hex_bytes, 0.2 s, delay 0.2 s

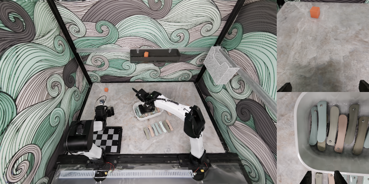R 36 756 440, -17 96 20, 93 10 34, 32. L -278 813 502, -10 52 85, 99 -1 12, 93. Camera 876, -1 76 64, 100 1 0

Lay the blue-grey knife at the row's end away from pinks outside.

85080B80D817812801A75800800800800800800000
